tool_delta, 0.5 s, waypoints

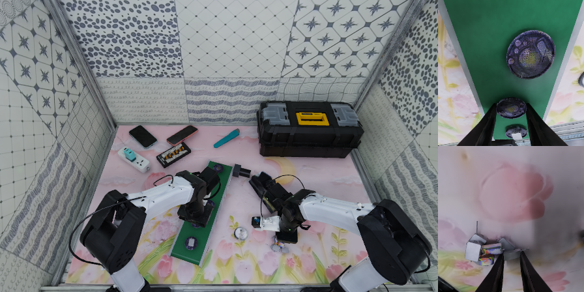R 226 874 311, 0 100 0, 17 0 99, 22. L -76 834 345, 0 100 -1, 94 0 -34, 43. Camera 887, 0 77 64, 100 0 0

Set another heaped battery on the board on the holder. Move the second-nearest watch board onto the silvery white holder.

R499499478500500500496 L501500493500500500489
